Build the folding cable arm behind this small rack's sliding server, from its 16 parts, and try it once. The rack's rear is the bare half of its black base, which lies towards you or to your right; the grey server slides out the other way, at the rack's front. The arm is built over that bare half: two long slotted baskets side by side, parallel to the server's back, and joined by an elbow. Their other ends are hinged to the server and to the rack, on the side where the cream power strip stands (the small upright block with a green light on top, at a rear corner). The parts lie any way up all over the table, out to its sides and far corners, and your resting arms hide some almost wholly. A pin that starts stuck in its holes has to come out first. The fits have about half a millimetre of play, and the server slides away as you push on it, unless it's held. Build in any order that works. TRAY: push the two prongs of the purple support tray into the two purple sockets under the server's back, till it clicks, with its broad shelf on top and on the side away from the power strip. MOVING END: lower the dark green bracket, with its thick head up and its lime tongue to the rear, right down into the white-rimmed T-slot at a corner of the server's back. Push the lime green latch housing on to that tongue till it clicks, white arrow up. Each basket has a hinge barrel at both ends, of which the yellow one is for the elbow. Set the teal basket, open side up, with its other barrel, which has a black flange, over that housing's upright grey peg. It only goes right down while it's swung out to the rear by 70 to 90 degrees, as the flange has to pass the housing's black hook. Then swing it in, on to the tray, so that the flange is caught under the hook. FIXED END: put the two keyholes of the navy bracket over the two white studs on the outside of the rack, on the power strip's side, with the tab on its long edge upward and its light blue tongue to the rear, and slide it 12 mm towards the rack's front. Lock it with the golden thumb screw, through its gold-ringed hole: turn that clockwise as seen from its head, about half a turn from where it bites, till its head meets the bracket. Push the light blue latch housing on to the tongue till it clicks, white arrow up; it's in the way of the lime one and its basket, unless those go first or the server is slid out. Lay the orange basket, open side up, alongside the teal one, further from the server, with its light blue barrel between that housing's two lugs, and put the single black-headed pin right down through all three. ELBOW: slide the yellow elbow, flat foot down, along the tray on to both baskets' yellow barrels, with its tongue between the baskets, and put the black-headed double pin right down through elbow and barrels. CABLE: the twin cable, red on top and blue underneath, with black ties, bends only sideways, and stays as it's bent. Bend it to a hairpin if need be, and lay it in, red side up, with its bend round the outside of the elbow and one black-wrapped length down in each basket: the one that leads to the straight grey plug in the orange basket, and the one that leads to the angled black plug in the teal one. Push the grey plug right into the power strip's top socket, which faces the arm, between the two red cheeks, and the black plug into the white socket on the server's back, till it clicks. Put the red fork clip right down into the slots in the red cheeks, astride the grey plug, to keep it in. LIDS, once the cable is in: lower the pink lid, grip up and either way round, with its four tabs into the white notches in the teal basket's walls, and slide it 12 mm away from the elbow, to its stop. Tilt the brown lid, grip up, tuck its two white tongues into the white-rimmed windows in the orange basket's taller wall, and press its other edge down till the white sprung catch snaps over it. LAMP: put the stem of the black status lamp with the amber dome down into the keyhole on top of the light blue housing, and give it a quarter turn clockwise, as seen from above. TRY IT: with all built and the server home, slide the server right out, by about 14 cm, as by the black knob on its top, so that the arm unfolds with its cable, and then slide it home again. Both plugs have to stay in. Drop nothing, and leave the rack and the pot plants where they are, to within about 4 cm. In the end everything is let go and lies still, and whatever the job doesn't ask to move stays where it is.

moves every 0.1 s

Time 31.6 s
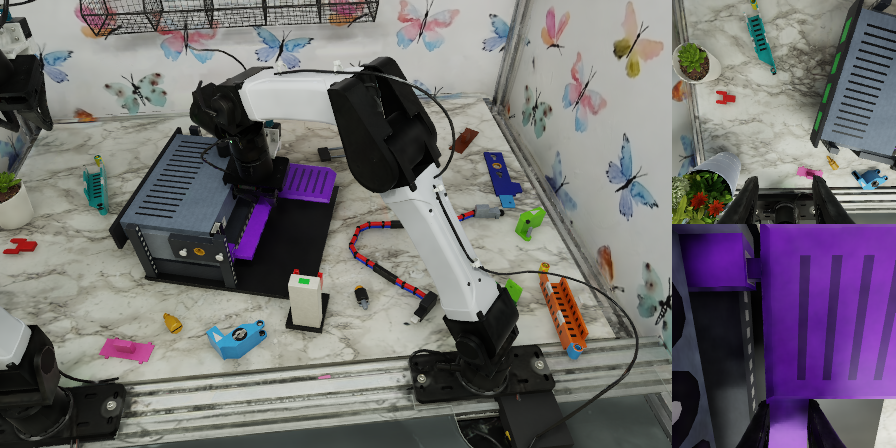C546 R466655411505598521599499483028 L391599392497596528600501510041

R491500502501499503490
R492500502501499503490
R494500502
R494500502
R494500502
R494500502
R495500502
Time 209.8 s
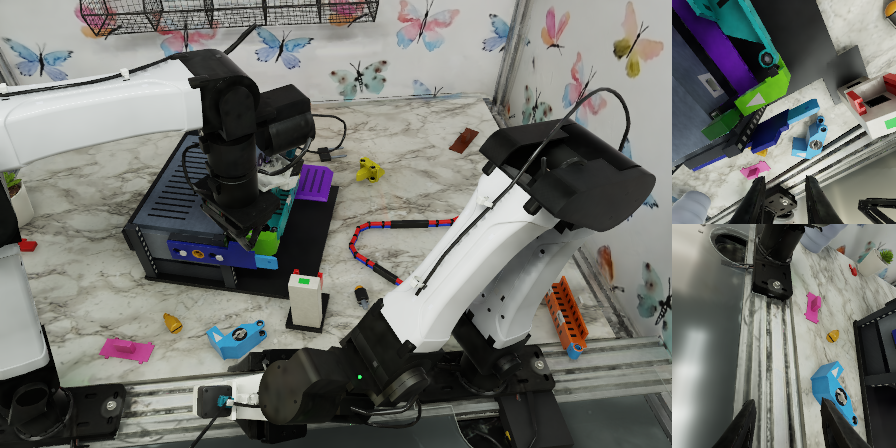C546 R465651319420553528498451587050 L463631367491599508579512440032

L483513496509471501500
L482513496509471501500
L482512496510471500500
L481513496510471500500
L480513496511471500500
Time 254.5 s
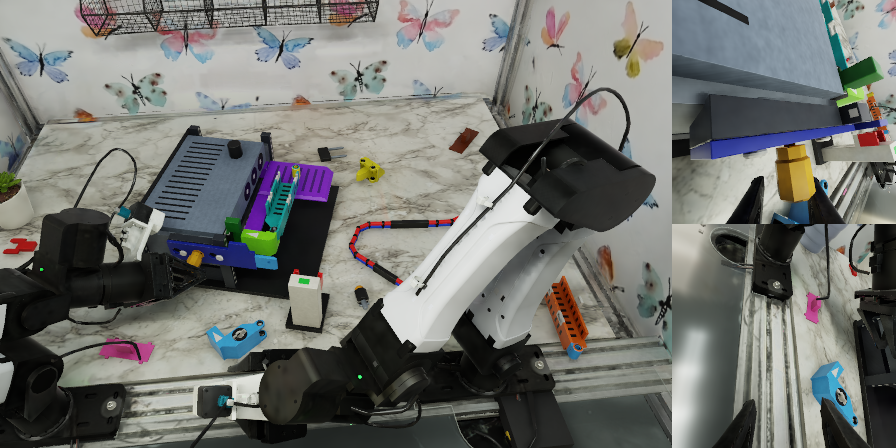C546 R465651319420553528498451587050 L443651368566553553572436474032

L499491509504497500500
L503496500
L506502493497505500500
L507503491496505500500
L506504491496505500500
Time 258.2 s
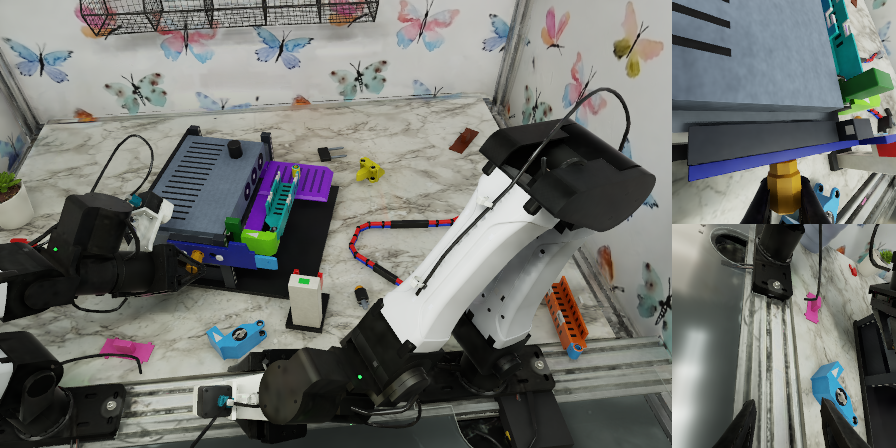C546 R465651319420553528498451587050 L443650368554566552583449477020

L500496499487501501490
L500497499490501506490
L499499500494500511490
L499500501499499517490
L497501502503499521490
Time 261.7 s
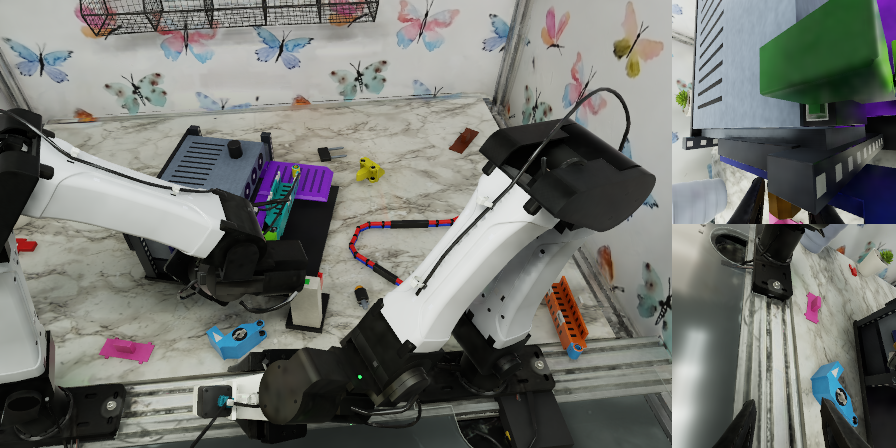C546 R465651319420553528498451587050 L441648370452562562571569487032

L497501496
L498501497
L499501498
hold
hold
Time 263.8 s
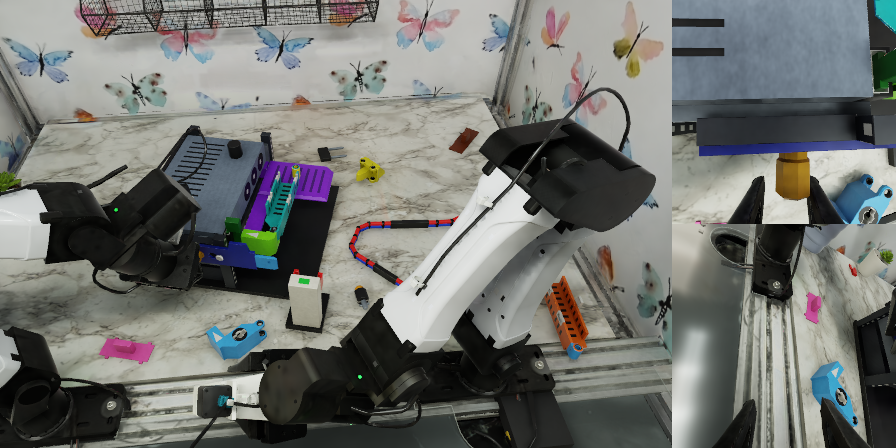C546 R465651319420553528498451587050 L440649367516587547598492483032

L507494506498500472500
L507494507498500472500
L506493507499500472500
L505493508500500472500
L504492508500500472500
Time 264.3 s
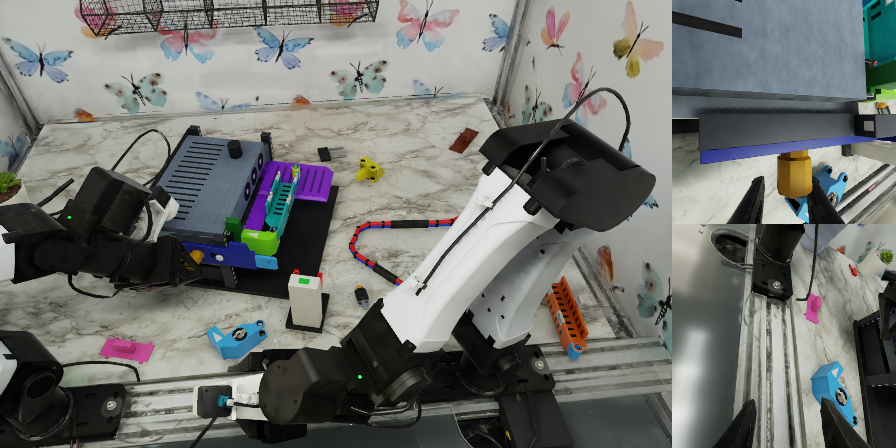C546 R465651319420553528498451587050 L441650366546579541589456485032

L503492508500500473500
L502493509499499473500
L502493509500499473500
L502491510502499480500
L503490510504499488500
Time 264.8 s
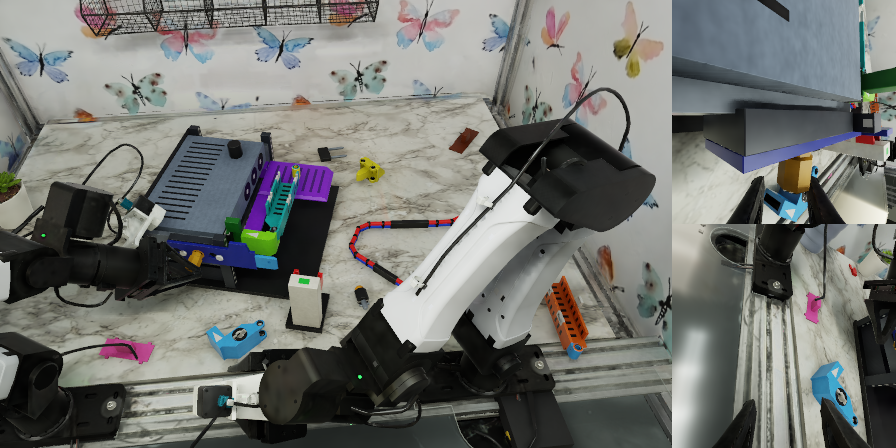C546 R465651319420553528498451587050 L442651366567565536572431489032

L502490510504498494500
L501490511505498496500
L500491511505497497500
L501491511505498497500
L501491511505498497500
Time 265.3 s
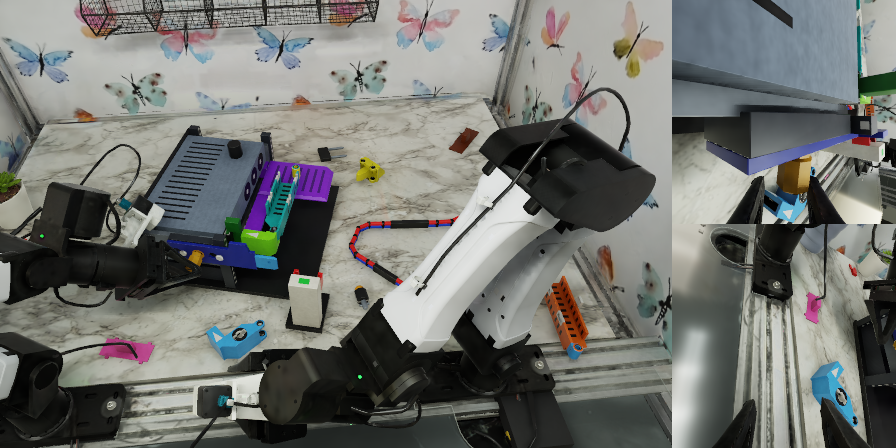C546 R465651319420553528498451587050 L442650366568563537570430490032

L501492509505498498500
L501494506504499498500
L501496503
L501497501
L501498500
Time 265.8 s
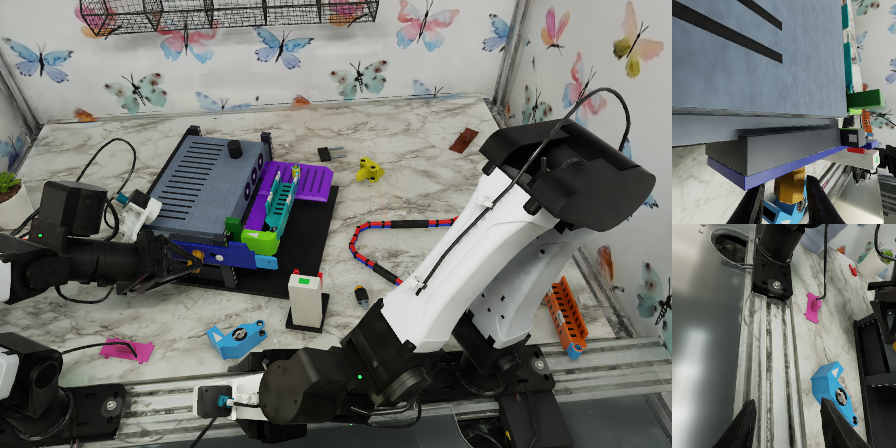C546 R465651319420553528498451587050 L442649369568560541569429489032

hold
hold
hold
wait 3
L502501498502502499500
L504501498506503499500
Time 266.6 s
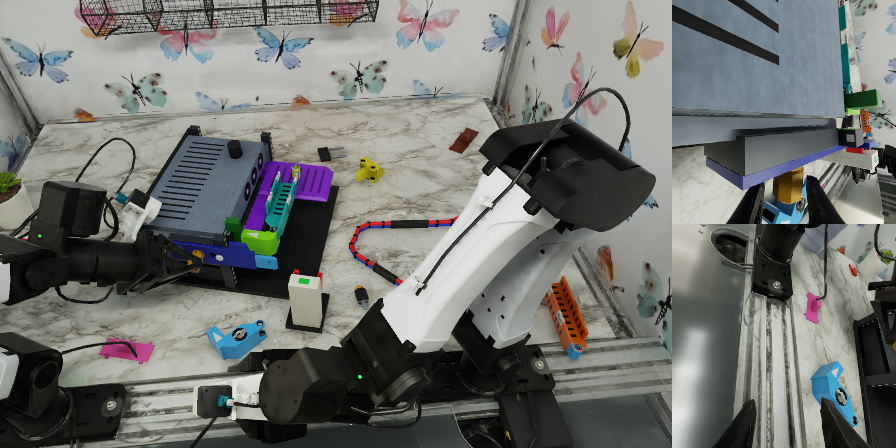C546 R465651319420553528498451587050 L442649369569560541569429488032

L504501499505503499468
L503498500505503499468
L500500501503501501481
L501500501502501501481
L501500501502501501481
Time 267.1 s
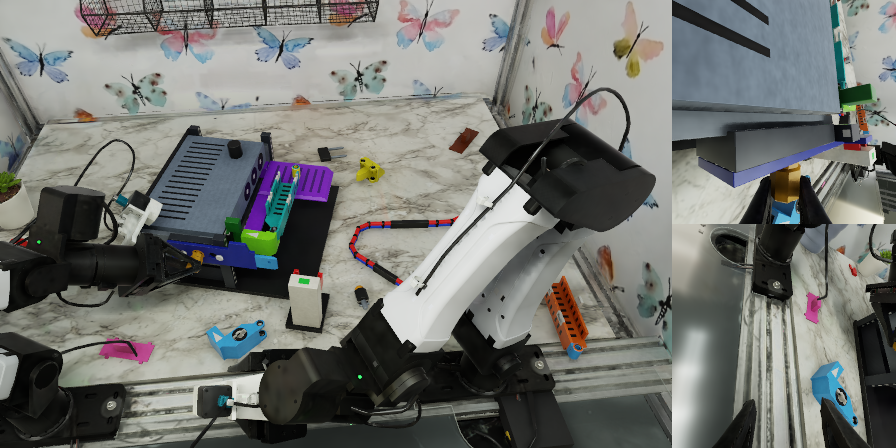C546 R465651319420553528498451587050 L442649368571557542567428485020

hold
hold
hold
hold
hold
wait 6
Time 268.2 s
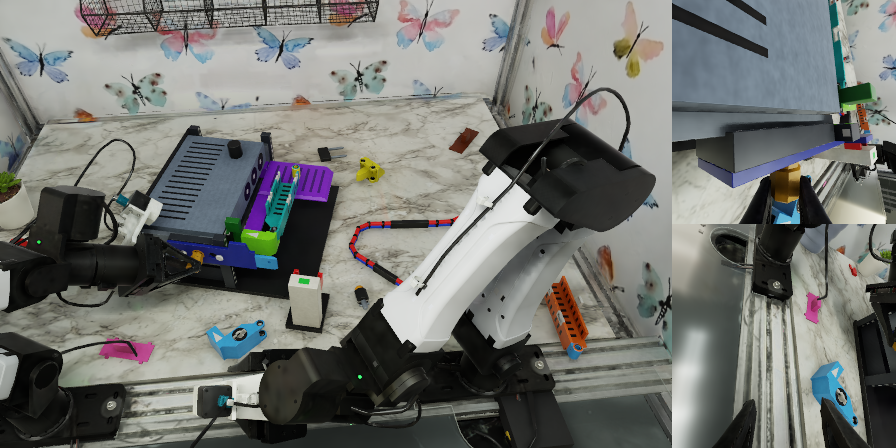C546 R465651319420553528498451587050 L442649368571557542568428484020

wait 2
L501498500497499501490
L501497499493498502490
L501496500494498509490
L501495500497497516490
L500496501499497521490
L499496502502497523490
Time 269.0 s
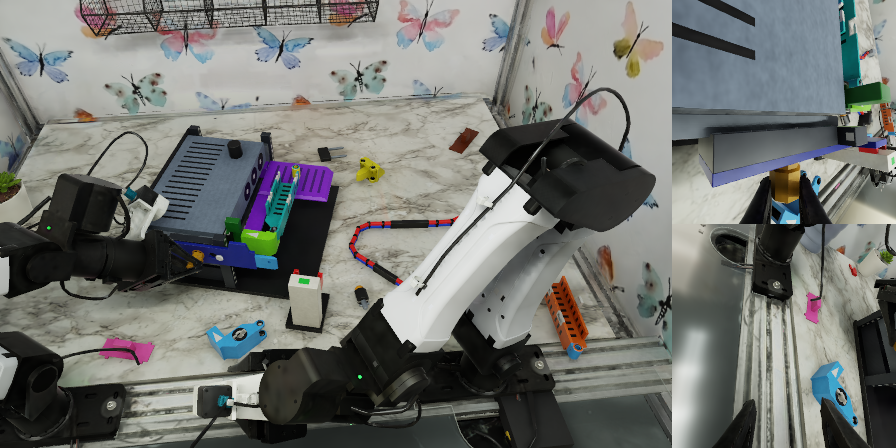C546 R465651319420553528498451587050 L443649368559569542579441486020

L499496502502498524490
L499496501503498524490
L499496501504498524490
L499497501504498524490
L499497501503497523490
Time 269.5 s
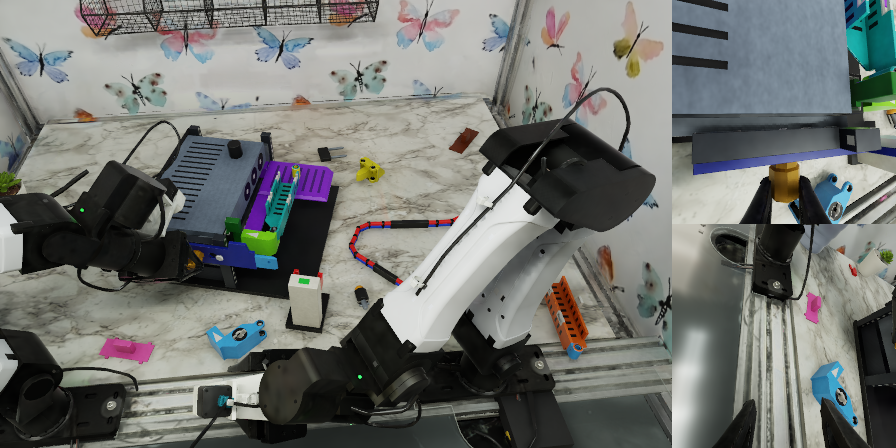C546 R465651319420553528498451587050 L442648368533582546595472484020

L499497501503497523490
L499497501503497523490
L499499501504498524490
L499500500504498524490
L499500500504498524490
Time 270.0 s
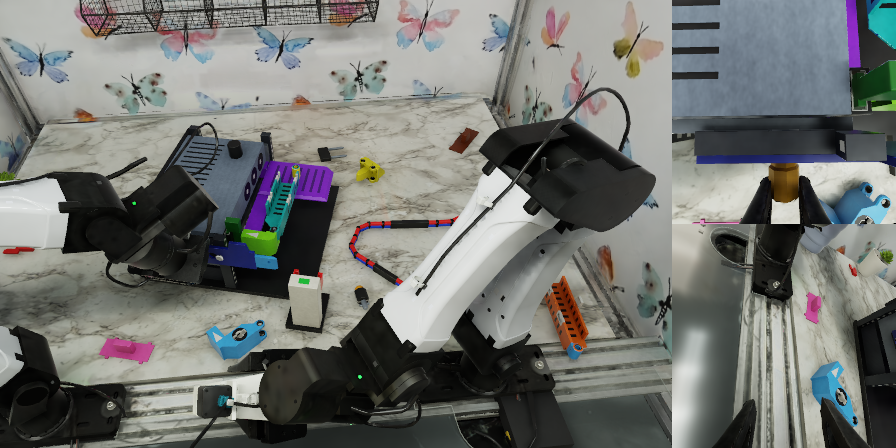C546 R465651319420553528498451587050 L442647368504586551599505484020

L499500500504498524490
L499500499503499524490
L499500499503499524490
L499499499503499524490
L500499499503499516490
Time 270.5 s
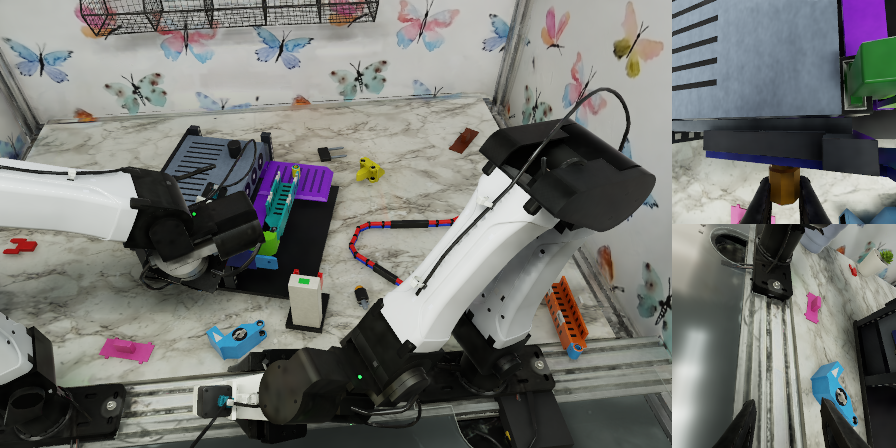C546 R465651319420553528498451587050 L442647369477580555592537485020

L500498499502499509490
L501498499
L501498499
L501498499
L501498499
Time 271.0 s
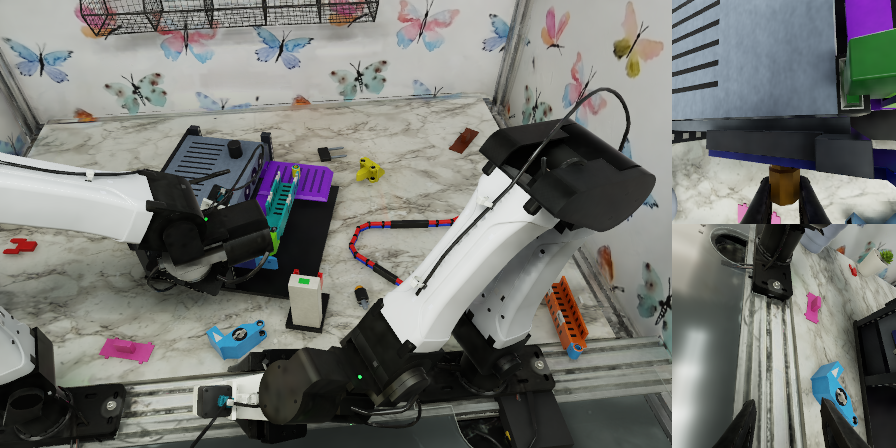C546 R465651319420553528498451587050 L442647369473579556590541486020

L501498499
L501498499
L501498499
L501498499
L501498499
L501498499
L501498499
L501499499501499505490
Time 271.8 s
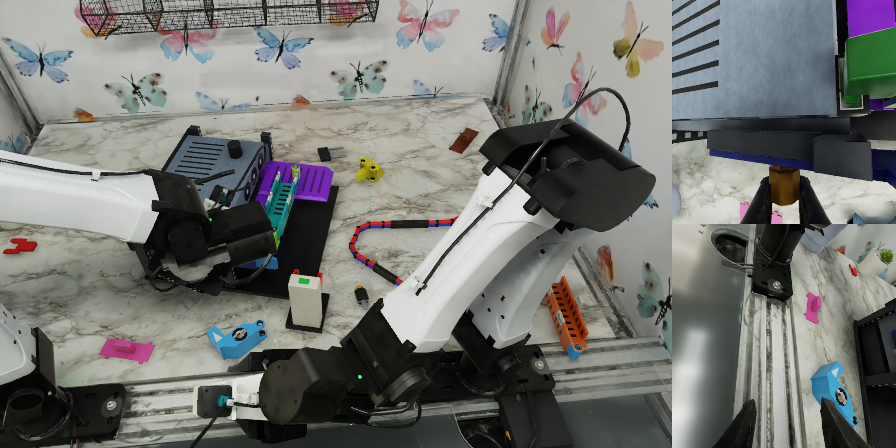C546 R465651319420553528498451587050 L442647369471578555589543486020

L500499499502499512490
L500499500503500517490
L499499500503500518490
L499499500504500518490
L500499500504500519490
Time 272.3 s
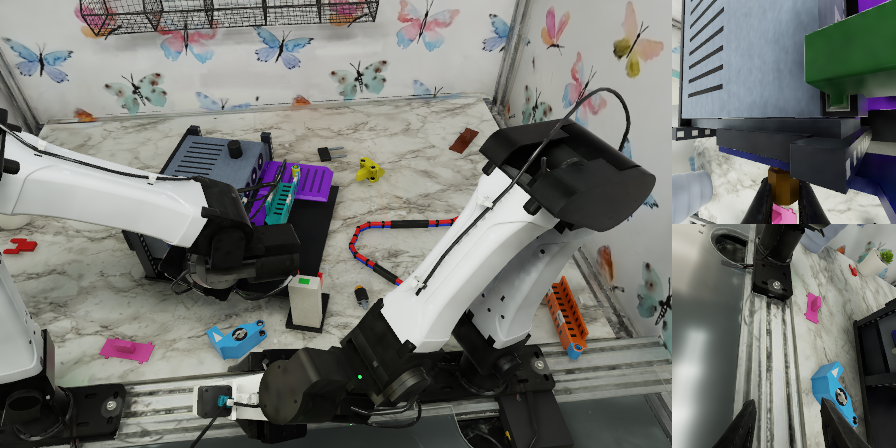C546 R465651319420553528498451587050 L442647369454569556578562488019

L499499500505501521490
L499498500505502521490
L500498500504502515490
L500499500503502508490
L500499500502502503490
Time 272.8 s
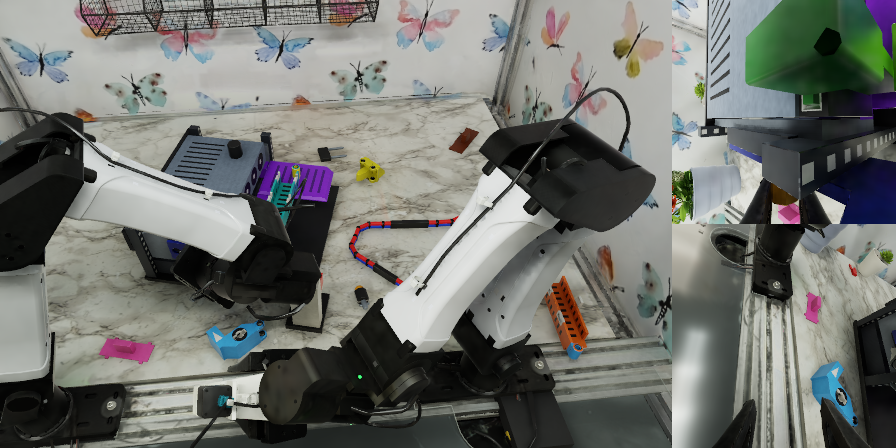C546 R465651319420553528498451587050 L442646369442557558564576490020

L501499500502502502490
hold
L501499500502502501514
L502500500502502501511
L502500500502502501509
L495499501501500503500
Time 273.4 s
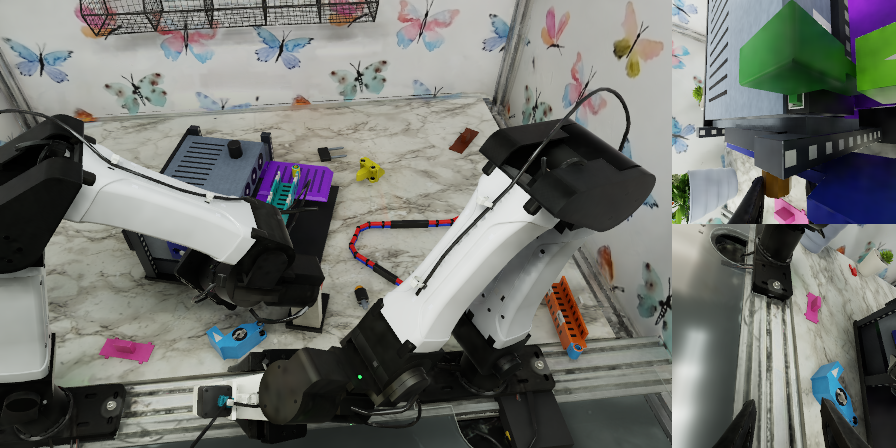C546 R465651319420553528498451587050 L444646368444557560566575490031

L494500502500499503500
L494500502500499503500
L494500501500500503500
L495500501
L495500501
L495500500
L496500500
L496500499
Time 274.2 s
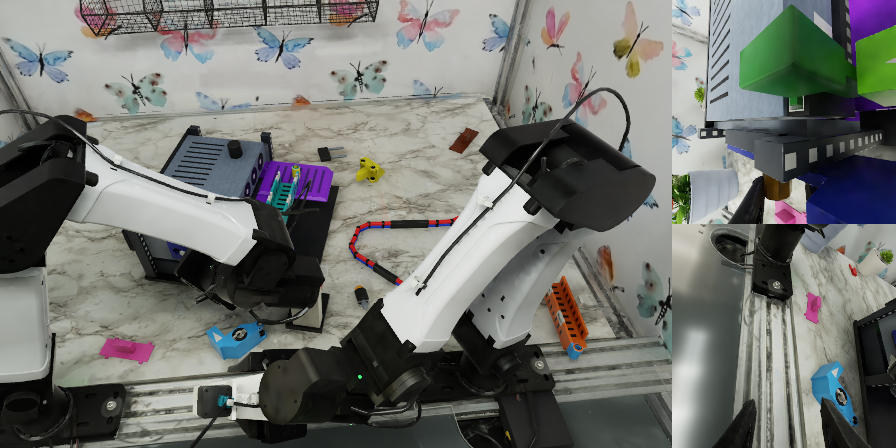C546 R465651319420553528498451587050 L443646369444556561565575490031

L496500499
L496500499
L497500499
L498499499
L498499500
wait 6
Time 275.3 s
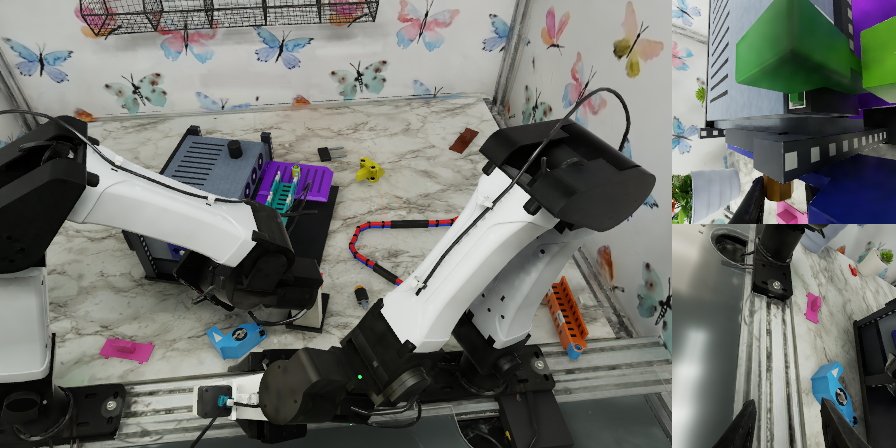C546 R465651319420553528498451587050 L443647368444555561564576490031

hold
hold
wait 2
R504500485500495500500 L505494494
R508500471500490500500 L510489489500499500500
R512500459500486500500 L515484484
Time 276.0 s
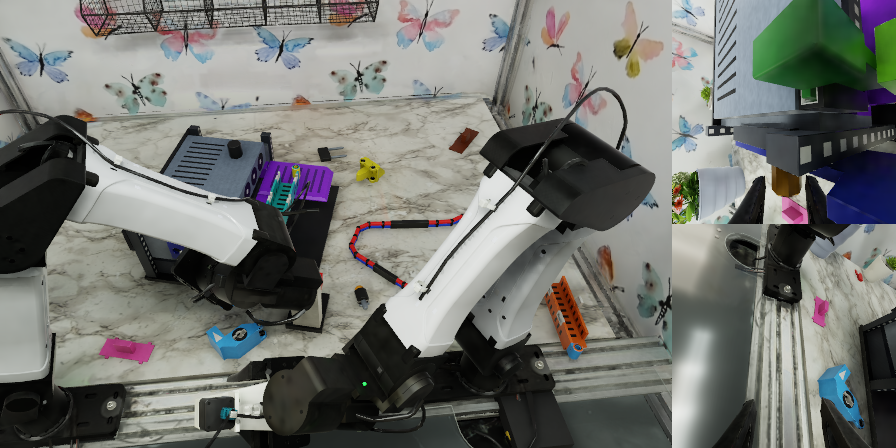C546 R466651313418553523492451587050 L443644368442554561562577490031

R511500470500490500500 L515487485
R511500471500490500500 L509489488494500500500
R513500469499489500500 L503489491489501501500
R515500461499487500500 L504487492485504501500
R512500471499490500500 L505488493488504500500
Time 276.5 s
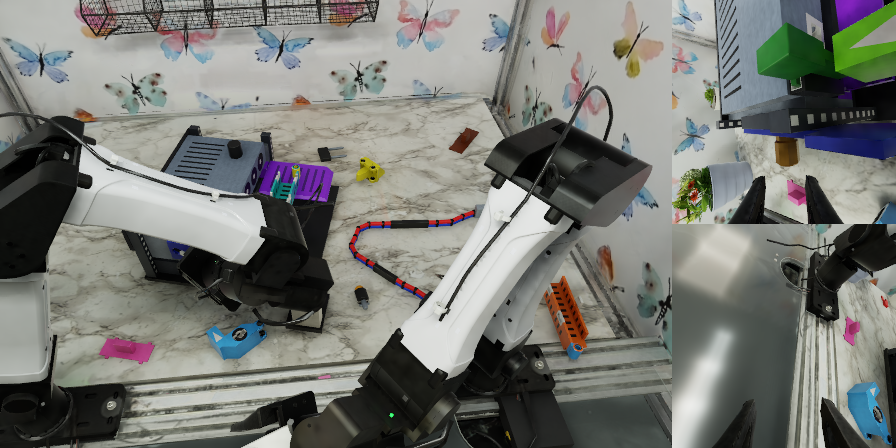C546 R471651299415553508477451584050 L446641365443557559560578482031

R506500486499495500500 L504483493485506499500
R502500497 L504479493481509499500
L504479492478512499500
L503480491476514499500
L502488490475515501500
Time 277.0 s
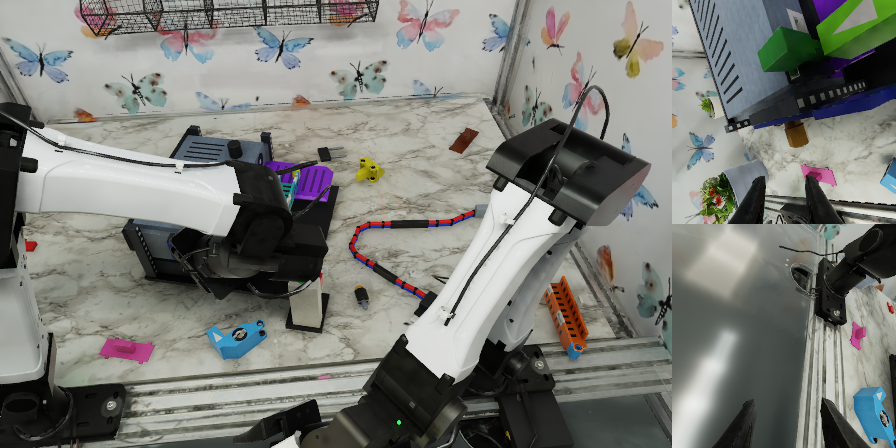C546 R472651297415553506475451584050 L446635363447568551554573458031

L502495490475516501500
L503502489475517501500
L504506489476518500500
L506510489476519498500
L506513489477519498500
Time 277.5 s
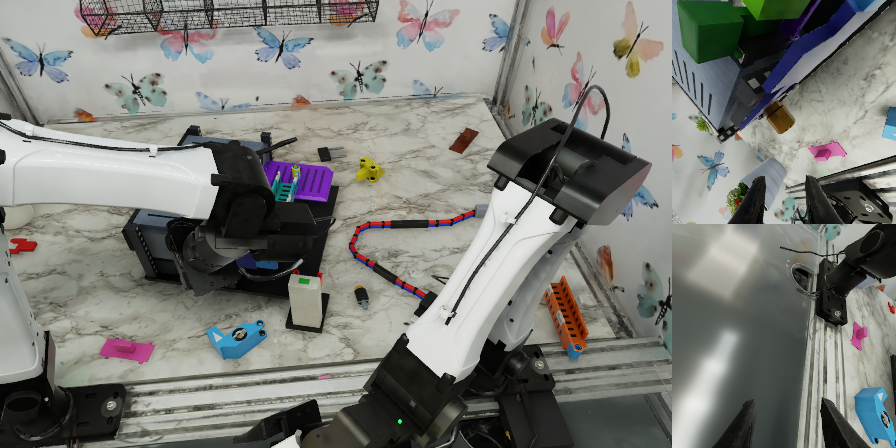C546 R472651297415553505475452584050 L444636361450577539538560429031

L508513489478520496504
L509513489478521495500
L510512489479522493500
L512512490480522492500
L513511490481522492500
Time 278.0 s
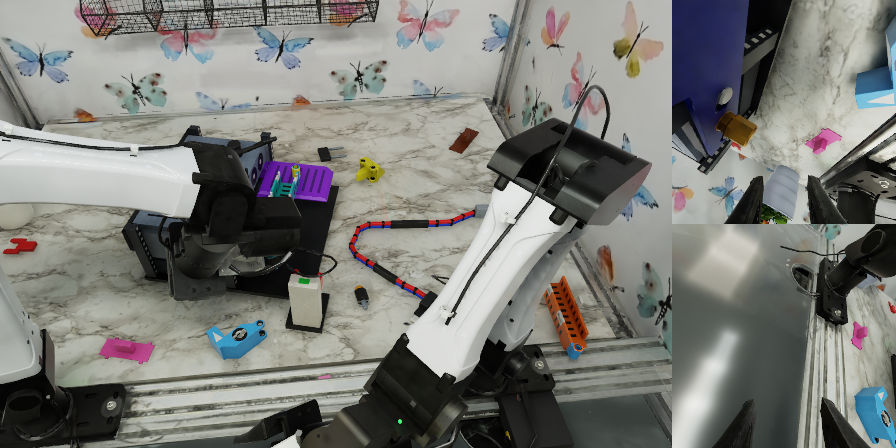C546 R472651297415553505475452584050 L443641358457586529517539409034

L515511491481523491500
L515510491482524490500
L516510491482524489500
L517509491483525489500
L518508491484525488500
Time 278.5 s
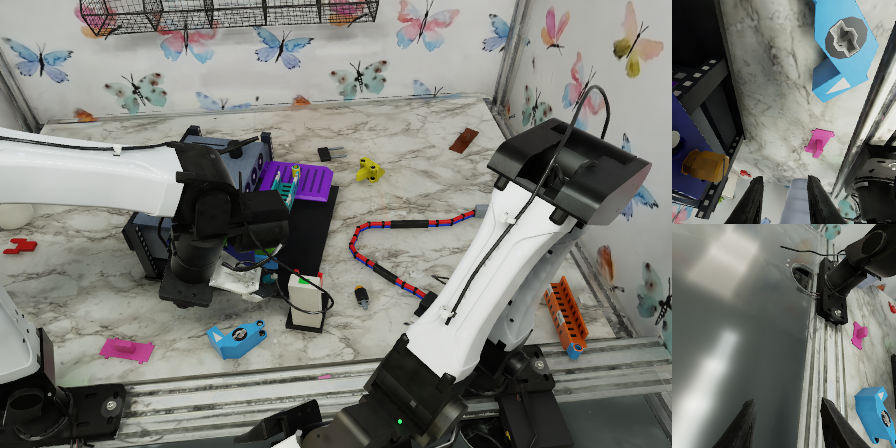C546 R472651297415553505475452584050 L444646355466592519492517402034

L519508491485526487500
L519507491486526487500
L520506492487526486500
L521505492487527485500
L521505492488527485500
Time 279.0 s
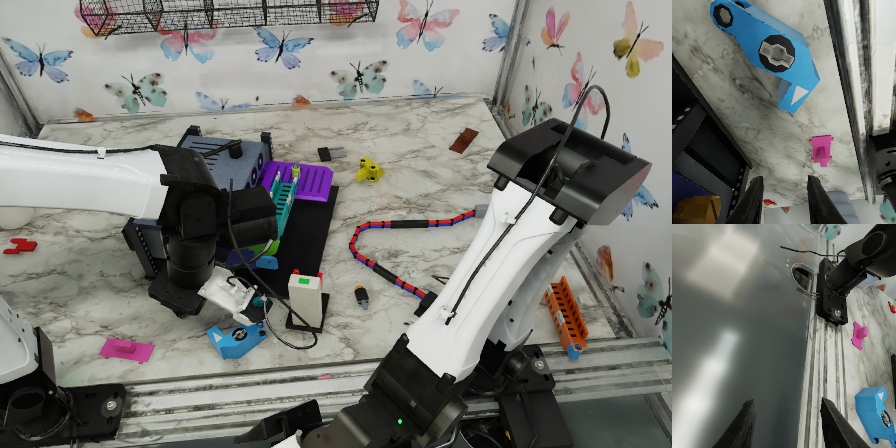C546 R472651297415553505475452584050 L445649352476597511464501407034

L522504492488527484500
L522503492489528483500
L522502493490528483500
L523501493491528482500
L524501493492528482500
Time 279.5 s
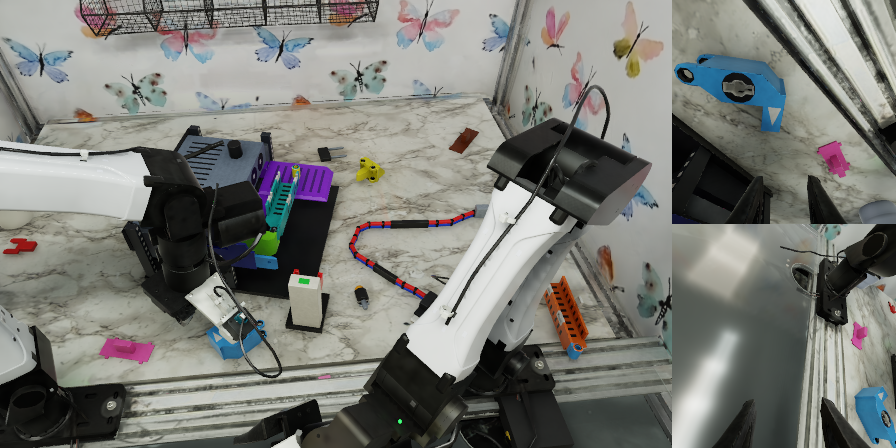C546 R472651297415553505475452584050 L447652350488599503437495422034

L522499494494521484500
L521498496497514487500
L519496498498508488500
L517496498499504490500
L516496498499502490500
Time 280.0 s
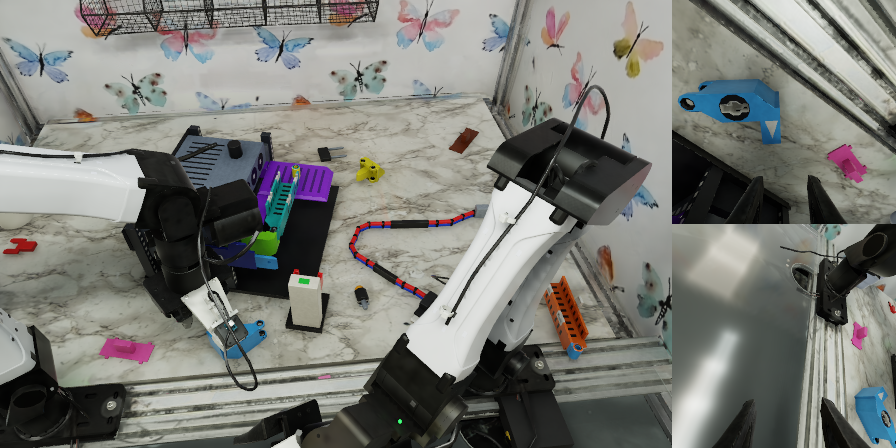C546 R472651297415553505475452584050 L449653349493600500427496432034

L515495498499502491500
L513496498499501492500
L509497498499501495500
L506499499
L503499500
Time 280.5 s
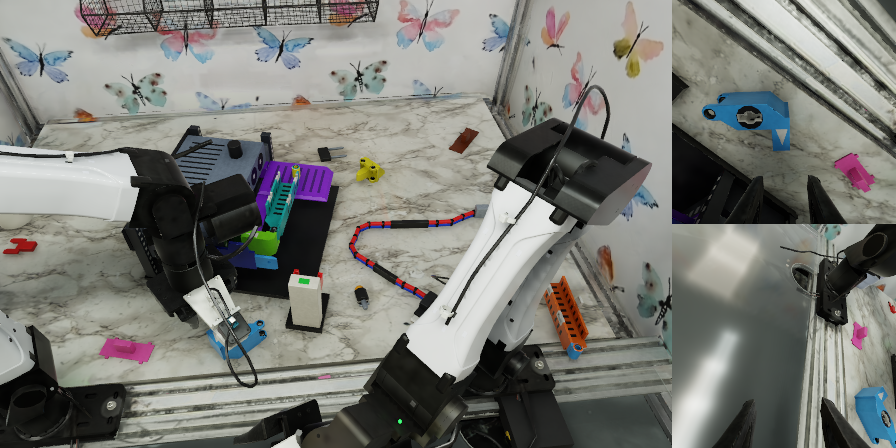C546 R472651297415553505475452584050 L452652348500600499426500433034

L501499500
hold
hold
L500510501
L501520502500498500500
L500521502
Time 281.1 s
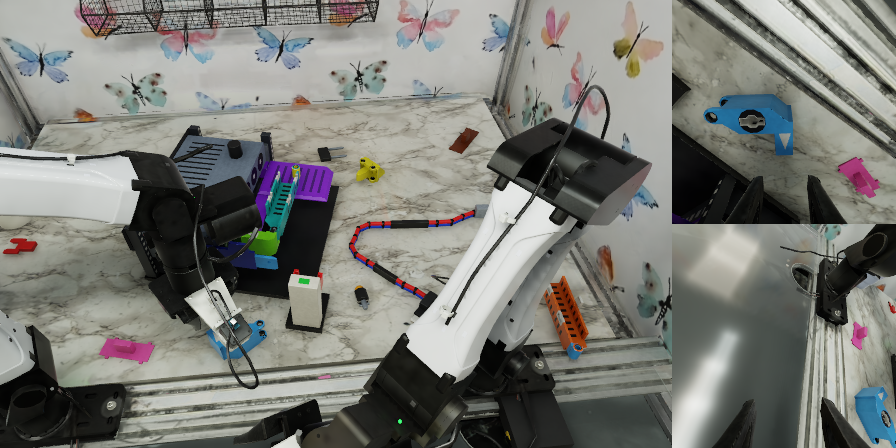C546 R472651297415553505475452584050 L452654349502600499426501433034

L499524501
L501523502
L500522502
L500521502
L499518502
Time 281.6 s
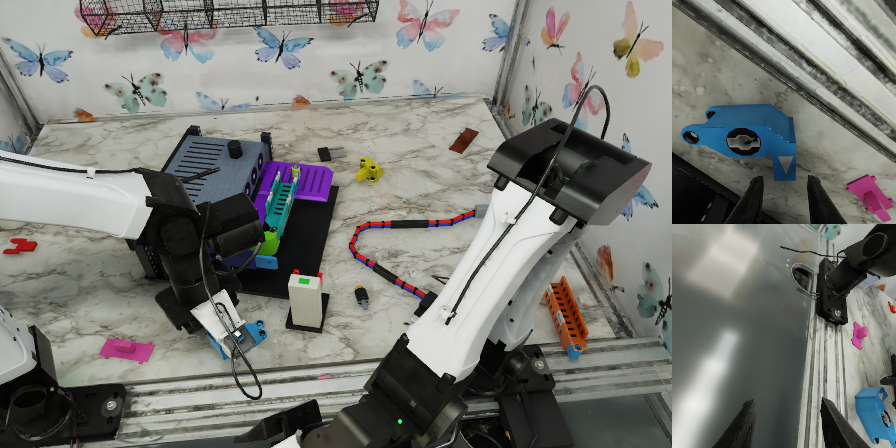C546 R472651297415553505475452584050 L452660349502600500426501433034

L499517501
L498514501
L498514501
L497514500
L496516500500498503500
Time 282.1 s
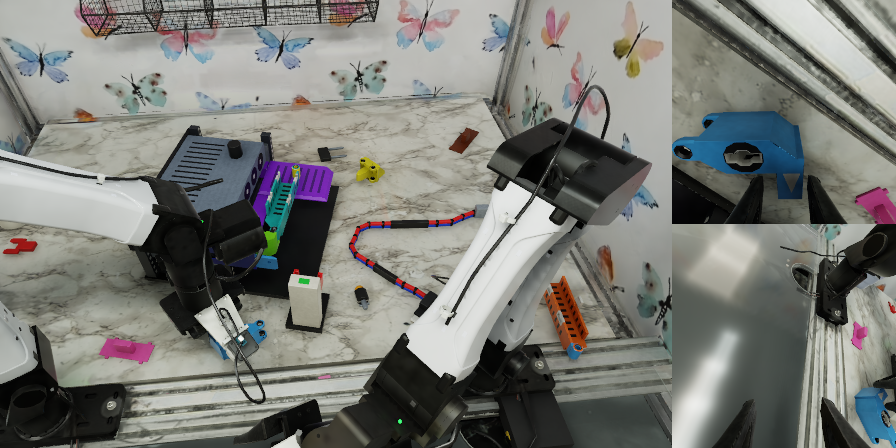C546 R472651297415553505475452584050 L453663349503600500426502433034

L496514499499498503500
L496511500499498503500
L496508500
L495507499
L495506499
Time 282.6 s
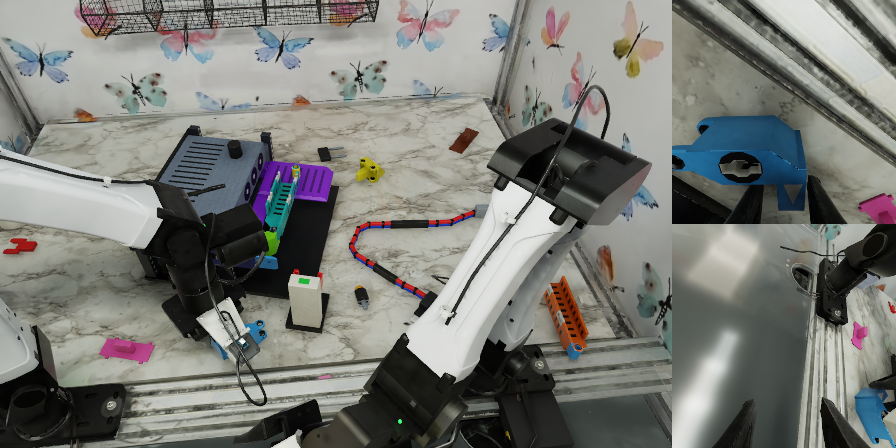C546 R472651297415553505475452584050 L453665349502600500426502433034

L495507499500498503500
L495506499
L496504500
L498501501
hold
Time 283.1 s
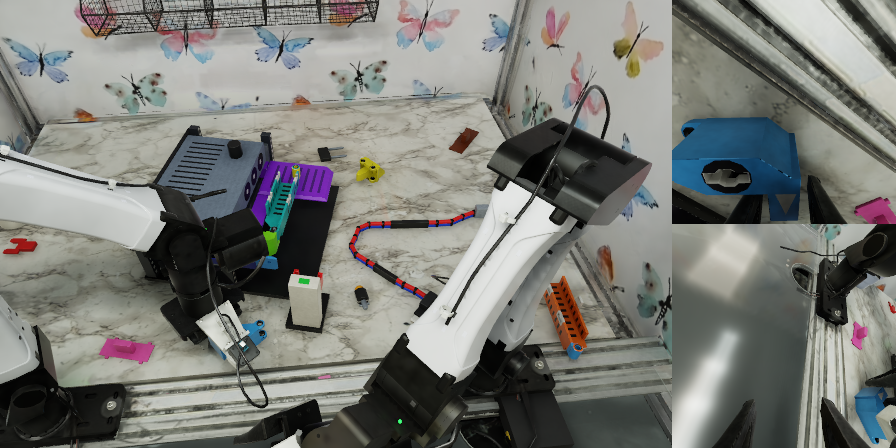C546 R472651297415553505475452584050 L452667349500600499427500431034

hold
hold
hold
hold
hold
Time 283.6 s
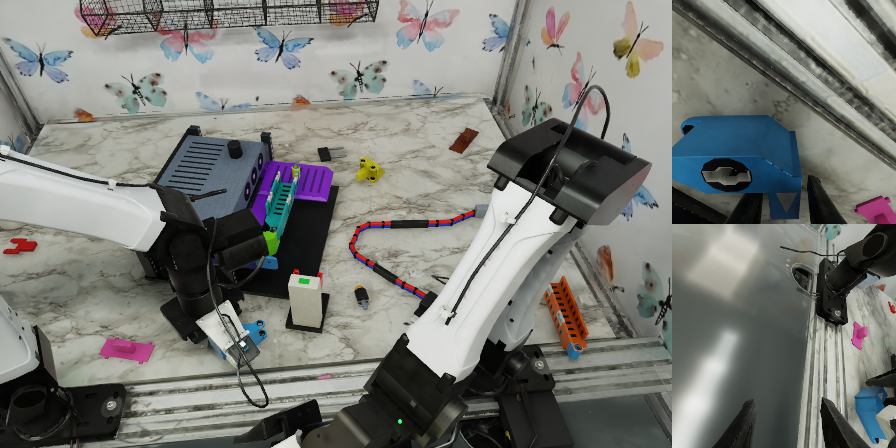C546 R472651297415553505475452584050 L452667349500600500427500431034

L500500500500500499466
L500500500499500499466
L500500500499501500485
L500500499499501500484
L500500499499500500485
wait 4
L501486500
L501472500
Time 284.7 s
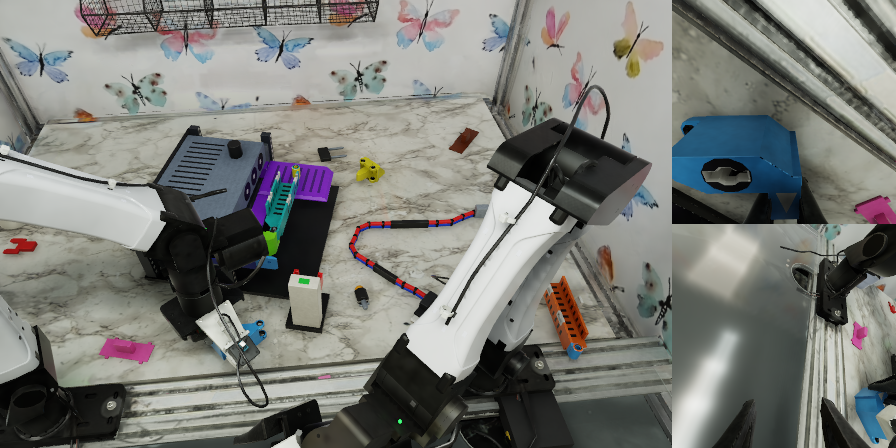C546 R472651297415553505475452584050 L452666349499600499427499431017

L508452510501499497490
L515438521503499495490
L514429526505498493490
L509428524504498494490
L499429519503498496490
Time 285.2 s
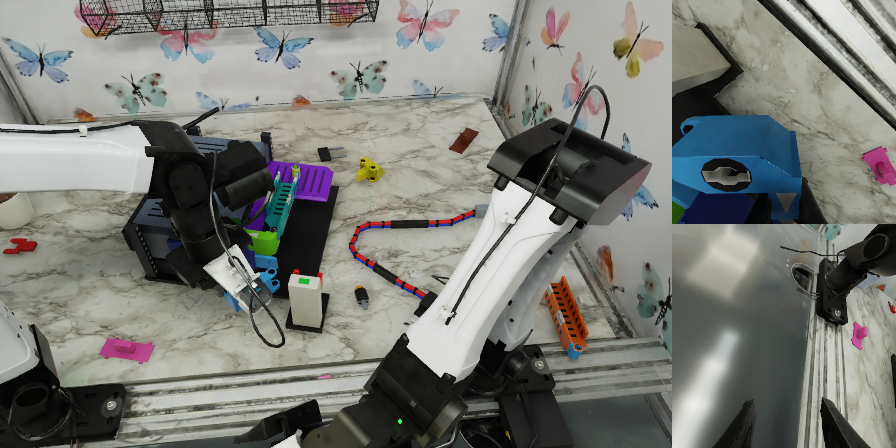C546 R472651297415553505475452584050 L458644359506600503430506429017

L493428515503498497490
L488427512503499497490
L484426508504499497490
L491428510504498496490
L499431513505497495490
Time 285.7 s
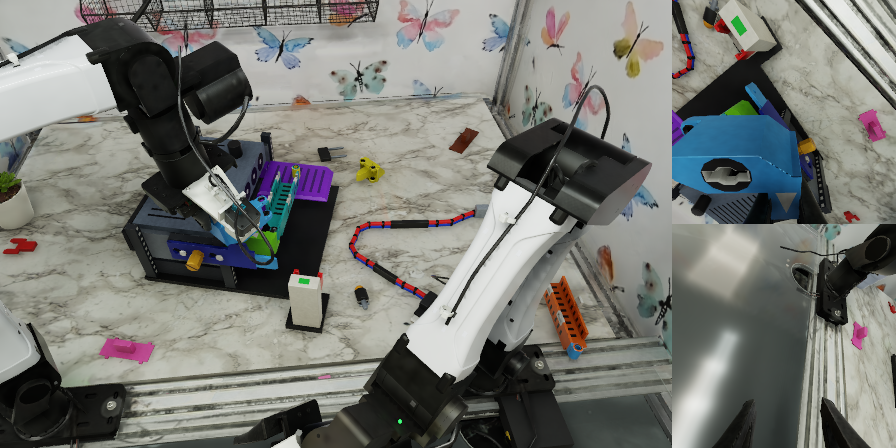C546 R472651297415553505475452584050 L458616367512599510434516427017

L512448516504496495490
L521468518502496496490
L526481518501495497490
L532490518501493496490
L537495517501492494490
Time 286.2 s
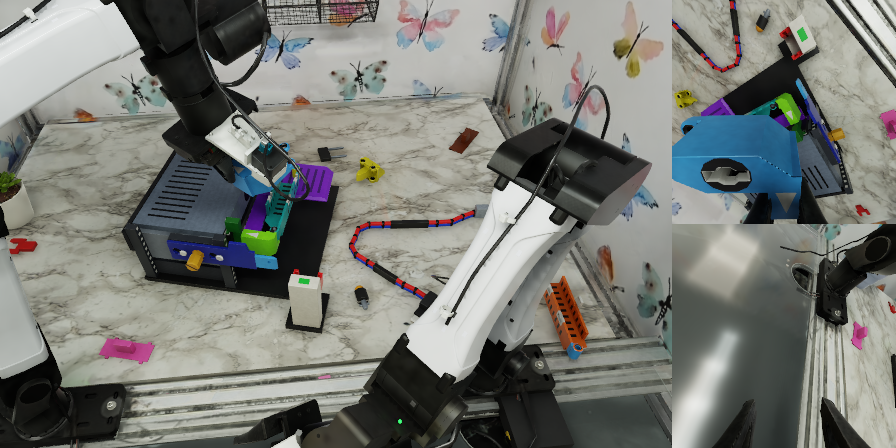C546 R472651297415553505475452584050 L467605376517598514439521424017

L539500515501491494490
L537511510499489495490
L536520506498486496490
L532526504497485497490
L526532500496484499490
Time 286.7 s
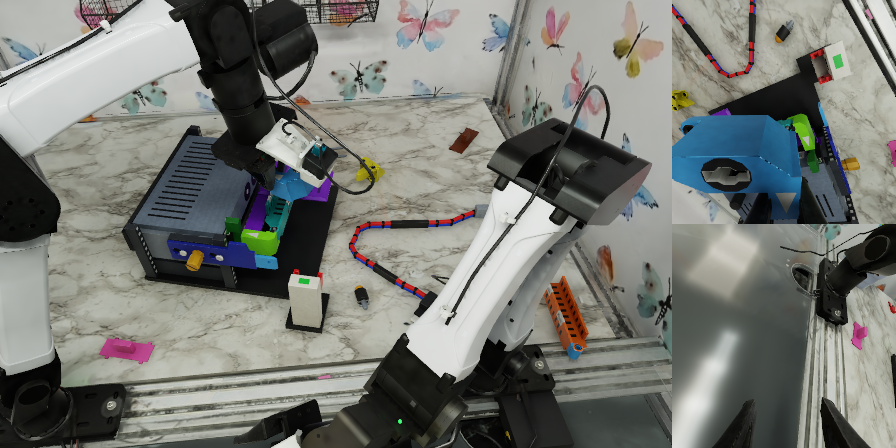C546 R472651297415553505475452584050 L478614379515598511449517416017

L520538497496484500490
L516540494495483501490
L514539492496483501490
L513539491497483501490
L511538490498485502490
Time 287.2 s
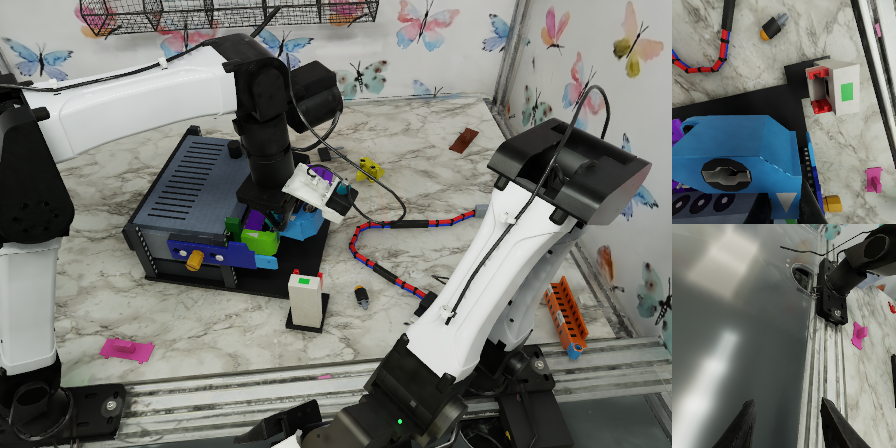C546 R472651297415553505475452584050 L479631375505600504465505406017

L510526494500488500490
L509521496501490500490
L507517497501491499490
L505517495501492500490
L505516495501493500490
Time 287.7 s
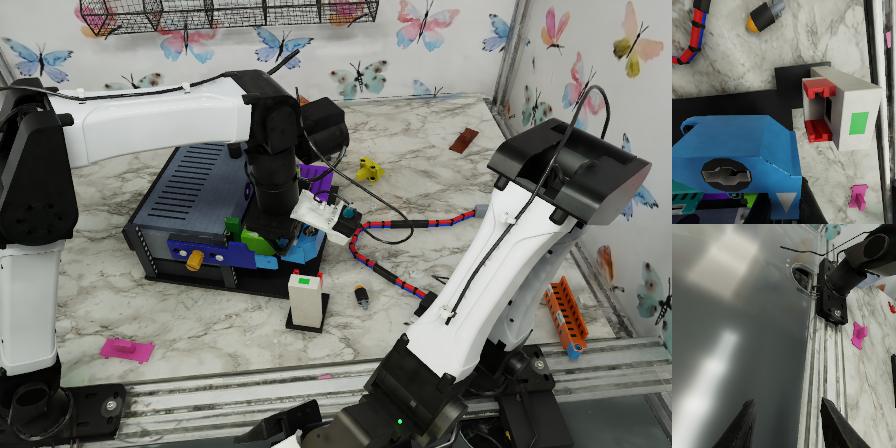C546 R472651297415553505475452584050 L479641372501600501476501403017

L506513495501494500490
L506510497502495500490
L506509497502495500490
L505509497501496500490
L504509497501496501490
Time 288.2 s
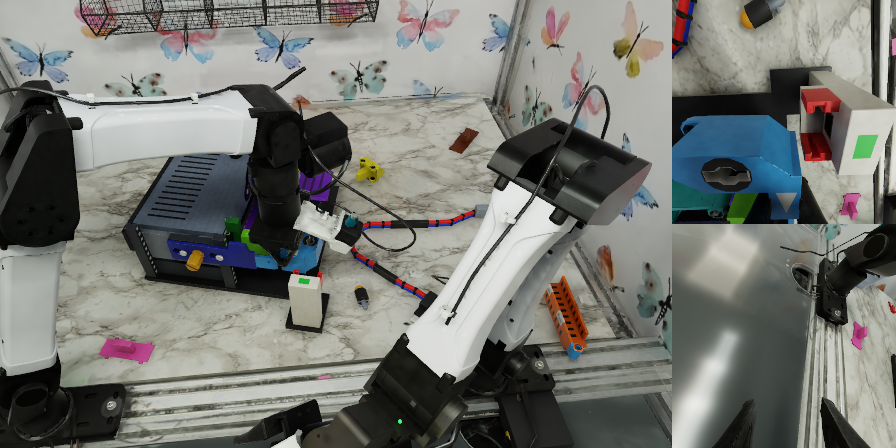C546 R472651297415553505475452584050 L479645370500600500481500402017

L503510497501497501490
L504507497
L504504497
L505502499
L504501499
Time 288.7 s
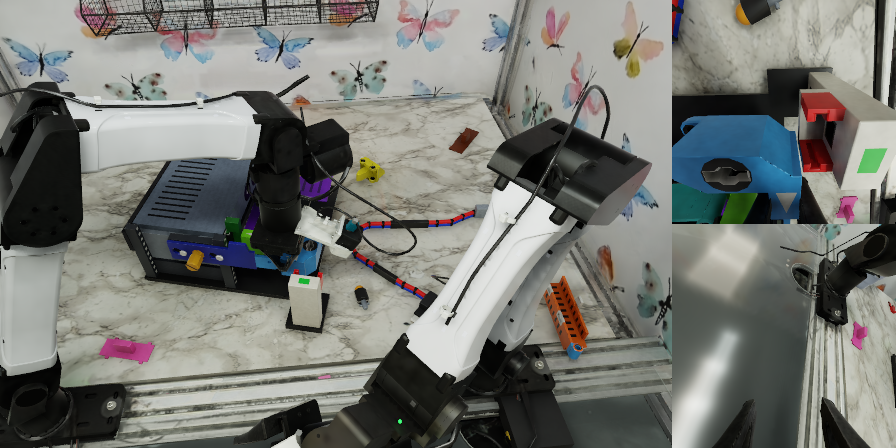C546 R472651297415553505475452584050 L479647370498600499483499401017

L504501499
L504501499
L503500499
L502500500
hold
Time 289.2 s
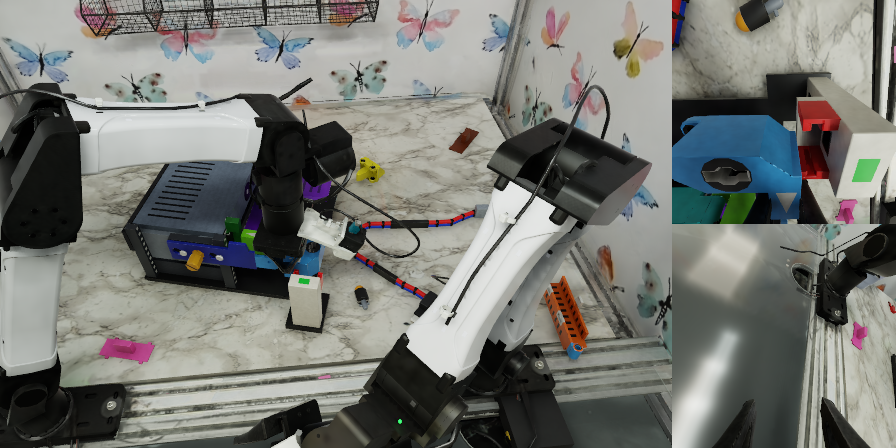C546 R472651297415553505475452584050 L480647369499600500483500401017

L499500502
hold
hold
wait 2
L498500500
L495500501
